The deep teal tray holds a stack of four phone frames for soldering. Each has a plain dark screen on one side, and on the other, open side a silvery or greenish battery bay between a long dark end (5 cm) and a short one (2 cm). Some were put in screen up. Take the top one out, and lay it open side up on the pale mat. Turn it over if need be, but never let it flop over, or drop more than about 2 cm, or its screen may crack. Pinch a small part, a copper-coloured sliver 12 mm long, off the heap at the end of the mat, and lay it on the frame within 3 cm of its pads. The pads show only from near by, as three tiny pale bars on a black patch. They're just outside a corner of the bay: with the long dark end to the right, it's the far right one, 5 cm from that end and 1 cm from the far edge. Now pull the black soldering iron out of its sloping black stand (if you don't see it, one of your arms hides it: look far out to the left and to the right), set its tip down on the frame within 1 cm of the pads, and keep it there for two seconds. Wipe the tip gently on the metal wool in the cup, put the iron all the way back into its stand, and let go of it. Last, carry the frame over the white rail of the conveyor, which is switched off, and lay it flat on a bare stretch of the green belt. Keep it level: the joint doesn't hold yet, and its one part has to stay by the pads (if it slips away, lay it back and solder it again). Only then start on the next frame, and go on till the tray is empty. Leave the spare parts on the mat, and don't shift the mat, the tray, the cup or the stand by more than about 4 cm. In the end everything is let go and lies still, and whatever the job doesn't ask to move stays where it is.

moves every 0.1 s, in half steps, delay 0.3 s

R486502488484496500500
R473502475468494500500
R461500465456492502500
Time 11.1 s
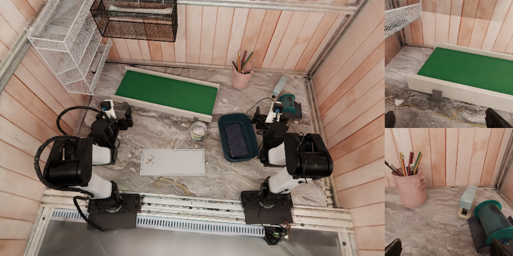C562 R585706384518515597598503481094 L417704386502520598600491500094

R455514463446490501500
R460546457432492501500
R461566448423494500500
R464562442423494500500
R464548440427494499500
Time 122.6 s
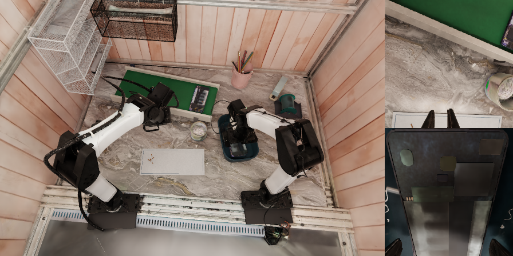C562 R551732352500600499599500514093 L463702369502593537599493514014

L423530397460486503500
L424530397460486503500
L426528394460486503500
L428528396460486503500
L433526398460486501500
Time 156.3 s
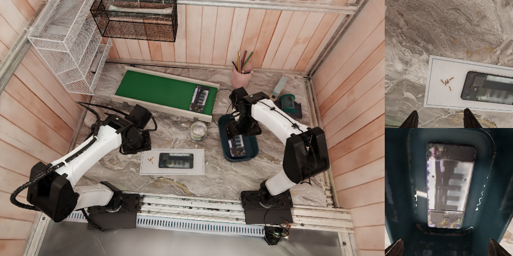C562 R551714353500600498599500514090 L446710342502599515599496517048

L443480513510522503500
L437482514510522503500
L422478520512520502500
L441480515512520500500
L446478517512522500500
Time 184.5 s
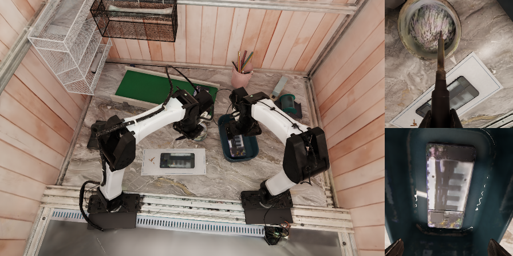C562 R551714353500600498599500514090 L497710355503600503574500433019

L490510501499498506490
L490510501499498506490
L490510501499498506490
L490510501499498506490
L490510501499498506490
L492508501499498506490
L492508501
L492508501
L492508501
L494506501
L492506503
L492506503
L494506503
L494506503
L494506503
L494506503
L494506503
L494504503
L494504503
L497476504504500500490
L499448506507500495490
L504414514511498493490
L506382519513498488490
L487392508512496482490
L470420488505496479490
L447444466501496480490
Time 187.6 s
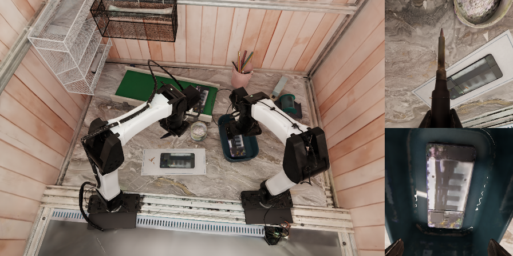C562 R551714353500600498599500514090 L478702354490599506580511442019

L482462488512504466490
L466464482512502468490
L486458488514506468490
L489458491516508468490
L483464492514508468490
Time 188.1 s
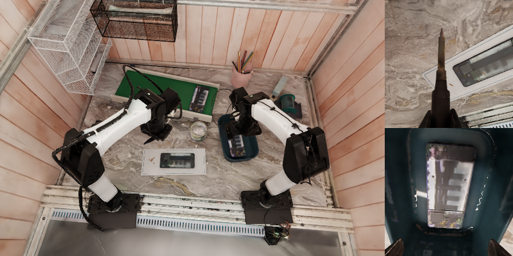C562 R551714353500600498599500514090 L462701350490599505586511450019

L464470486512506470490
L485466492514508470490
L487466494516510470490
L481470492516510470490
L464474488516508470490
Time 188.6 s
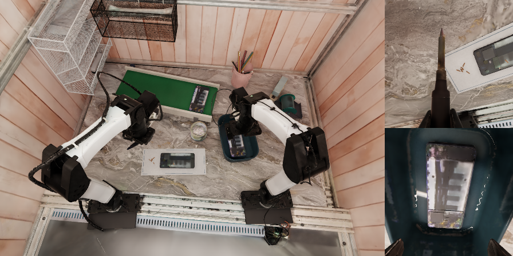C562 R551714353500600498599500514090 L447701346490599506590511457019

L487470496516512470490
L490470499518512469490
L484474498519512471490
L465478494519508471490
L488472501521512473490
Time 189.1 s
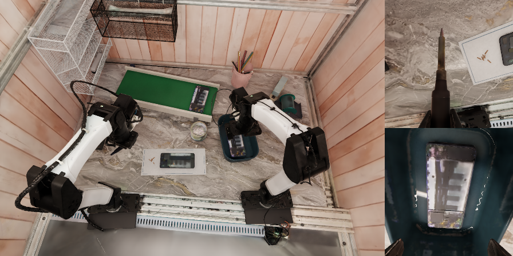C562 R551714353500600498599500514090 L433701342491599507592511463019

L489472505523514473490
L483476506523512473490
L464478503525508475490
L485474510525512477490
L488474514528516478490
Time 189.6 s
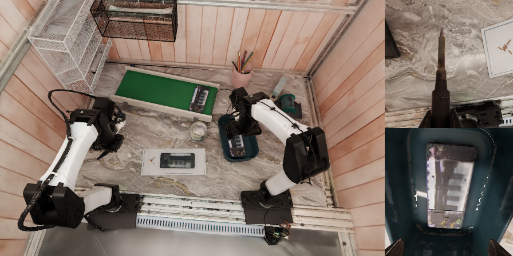C562 R551714353500600498599500514090 L420702338492599506595510471019

L478476517530514480490
L459478513532508480490
L476476521532512484490
L475474529534516486490
L466476533537514487490
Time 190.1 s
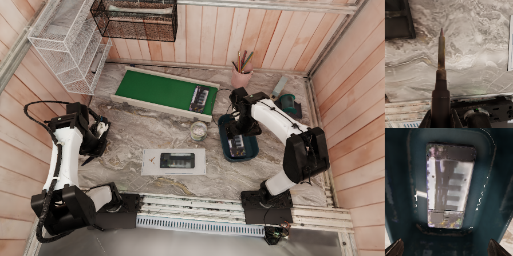C562 R551714353500600498599500514090 L406703332494600504598506481019

L447478531537508489490
L463476539537512493490
L456474552540514497490
L449474561542510499490
L440474564542504499490
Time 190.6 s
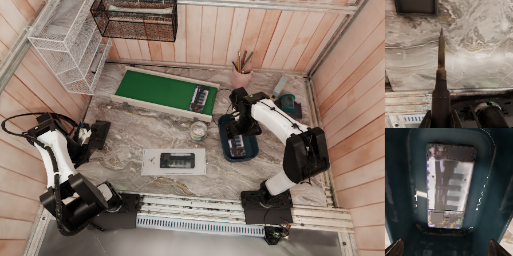C562 R551714353500600498599500514090 L393705326499600502600502491019

L456466570543510503490
L477464588543516507490
L494464596543518507490
L500468599541516505490
L502466593541514505490
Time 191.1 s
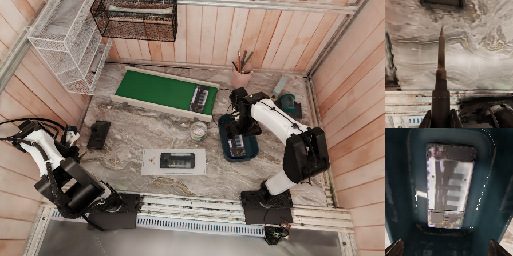C562 R551714353500600498599500514090 L384708325502600502600498498019

L501464589541512503490
L503462584541512503490
L505464586538512501490
L505464586538512501490
L505462586538512501490
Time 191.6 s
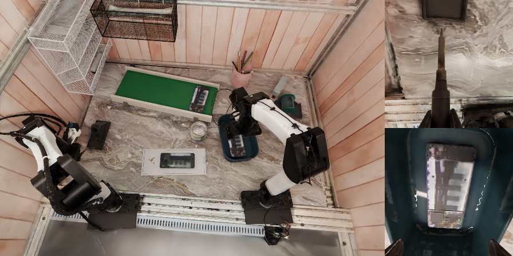C562 R551714353500600498599500514090 L383709330501600503600500495019

L505462586540512501490
L506460580541512503490
L506458576538512501490
L505458572538512501490
L505458568538512501490
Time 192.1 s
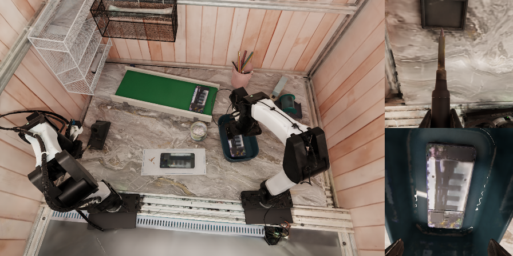C562 R551714353500600498599500514090 L384710333501600503600500494019

L506458566538512501490
L506458566538512501490
L507460560534510500490
L510468547530508496490
L514482531519508494490
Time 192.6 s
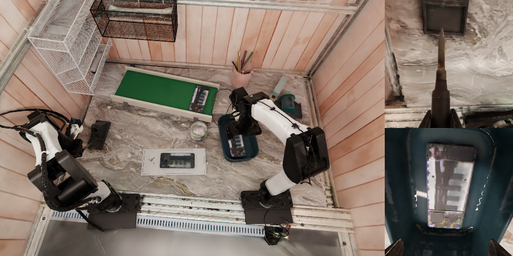C562 R551714353500600498599500514090 L384710335500600506600501493019

L514494516511506493490
L511498509505504493490
L507500505
L504500501
hold
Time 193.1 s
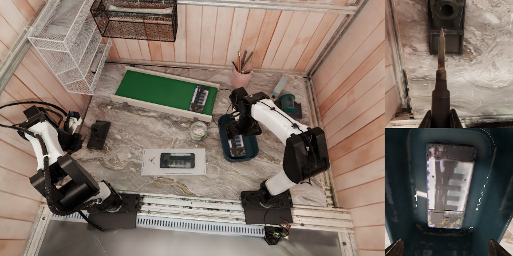C562 R551714353500600498599500514090 L384705341499598518599502490019

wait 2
L500506504498498500490
L500512512498496498490
L500518516498494498490
L498522518498492496490
L498524518498492496490
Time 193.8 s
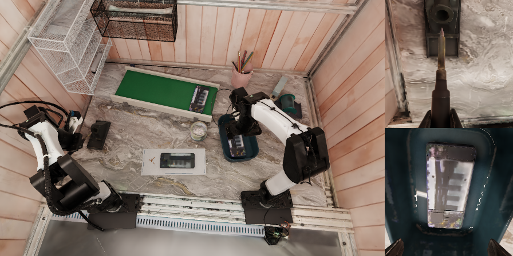C562 R551714353500600498599500514090 L385705342501598520599501489019

L499526520496492497490
L501528522496492497490
L501528524498492496490
L498522516498492498490
L498520514498492498490
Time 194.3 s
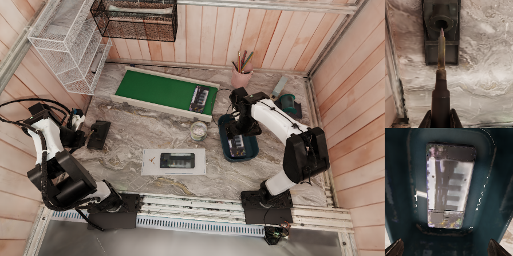C562 R551714353500600498599500514090 L386707346502598519599500489019

L500522512498494498490
L500524514498494498490
L499520510498494498490
L499522510498494498490
L501522510498494496490
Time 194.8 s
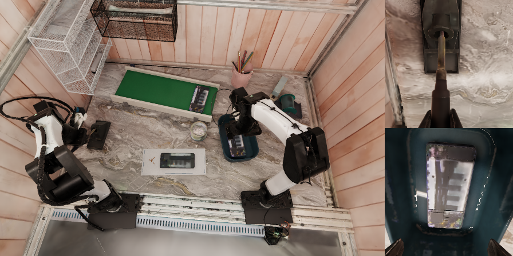C562 R551714353500600498599500514090 L386710350503598519599499489019

L503526512498496496490
L503524512
L501522510
L503518506
L502516502498494496490
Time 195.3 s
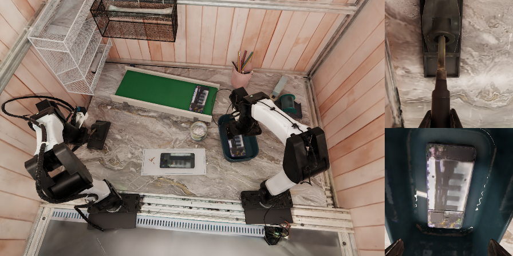C562 R551714353500600498599500514090 L386711351503598519599499490019

L502516502498494496490
L502516502
L502514500
L501510496
L501506494
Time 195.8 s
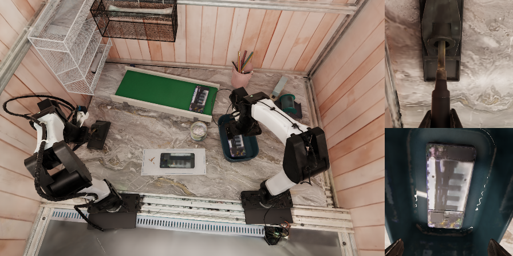C562 R551714353500600498599500514090 L386712352503598519600499490019

L503504494
L501502494
L501502494
L501502496
L501502496
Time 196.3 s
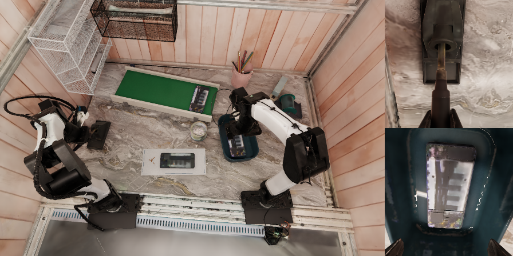C562 R551714353500600498599500514090 L386714353504598519600498492019

L501500496
L501500496
L501500496
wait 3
L498506512502500502490
L497514525
L499514524
L498518529504500503490
L498516529506500503490
L497516527504500503490
L497514527
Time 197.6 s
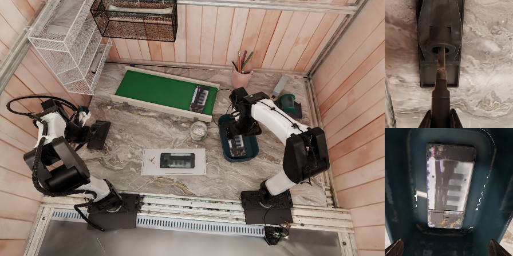C562 R551714353500600498599500514090 L387716354504598518600497492019

L497514525
L497512525
L496510519
L498510518
L498512518
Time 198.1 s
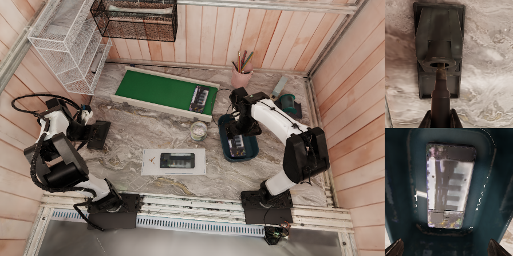C562 R551714353500600498599500514090 L387719357504598519600497491019

L499512520
L498512518
L498512518
L498512518
L498512518
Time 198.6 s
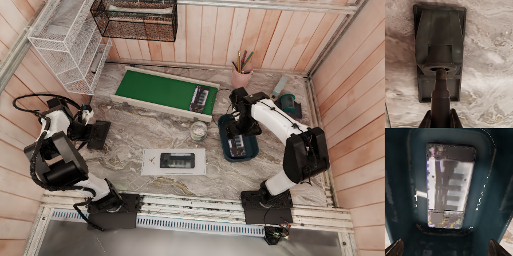C562 R551714353500600498599500514090 L388719358504598519600497492019

L498512518
L498512518
L498512518
L498512518
L498512518
L498512518
L498512518
L498512518
L498512518
L500508512
L499504506500502500490
L500498502
L500494498498502502490
L498490500
L496484502
L497484504
L497484504
L495488507
L495488507
L495488507
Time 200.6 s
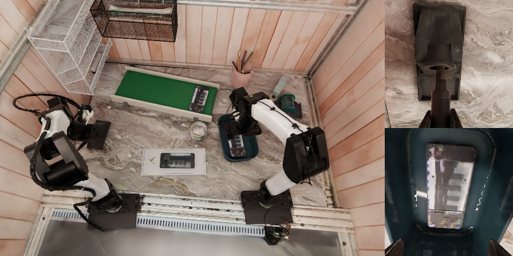C562 R551714353500600498599500514090 L388719358504598518600497492019

L495488507
L495490507
L495494505
L495496505
L496498502
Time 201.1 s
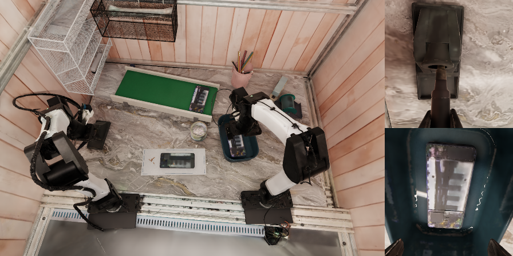C562 R551714353500600498599500514090 L388718358504598517600497492019

L497498504
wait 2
L499502508
L500506512
L500508516
L498512516
L498512516
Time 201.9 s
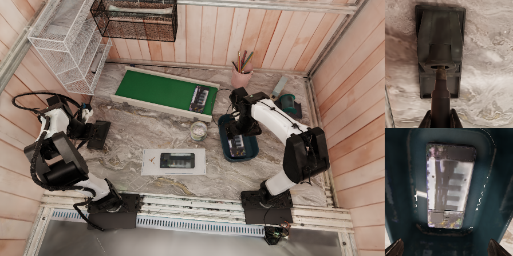C562 R551714353500600498599500514090 L388717358503599517600498491019

L500514516
L500510512
L499506510
L497506508
L497506506
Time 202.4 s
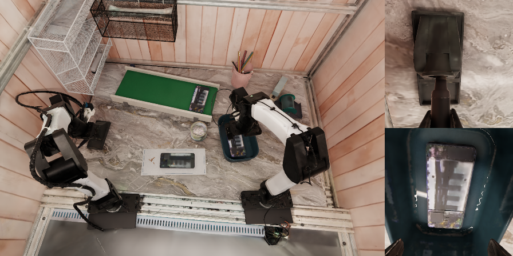C562 R551714353500600498599500514090 L388719360503599516599498490019

L497504506
L499504506
L499504506
L499502506
L499502504
hold
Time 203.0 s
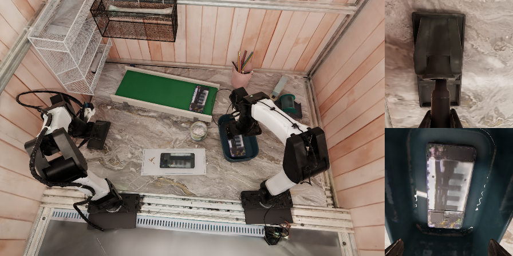C562 R551714353500600498599500514090 L388720361503599516600499490019

hold
hold
L500500502500500500531
L500500502500500500531
L502500502500500500524
L505502495
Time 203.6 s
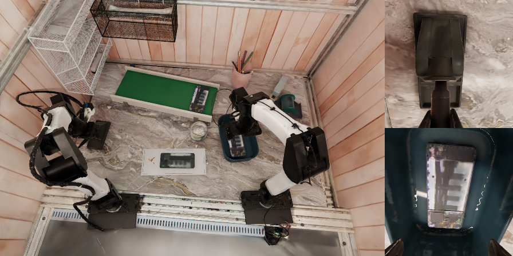C562 R551714353500600498599500514090 L388720361503599517600499491021

L505502491
L505502491
L511480476489502495500
L515458462485502492500
L508414471493504495539
L502382484502506498539
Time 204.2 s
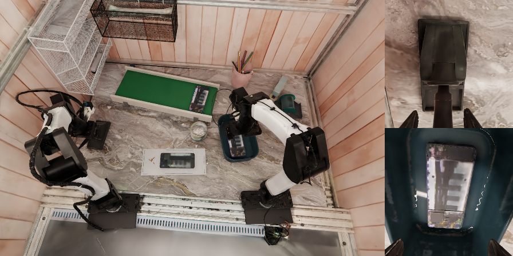C562 R551714353500600498599500514090 L387720362502598518600500492048

L530392484510520497521
L561422474511532493500
L562466464505528491500
L576488462503532490500
L582500465502536488500
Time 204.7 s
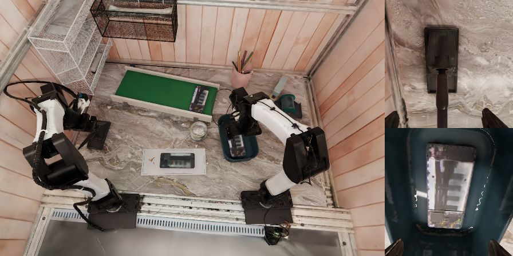C562 R551714353500600498599500514090 L389704362503598520599499488087

L575500470505532489500
L579496472509534489500
L583496471511536491500
L575496474509532491500
L578494478511534491500
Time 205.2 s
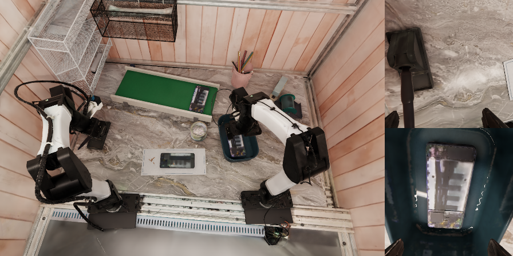C562 R551714353500600498599500514090 L403701357513597521595494470087

L580496478511536491500
L572500477509532491500
L574498479511534491500
L576496482513534490500
L570498483513532490500
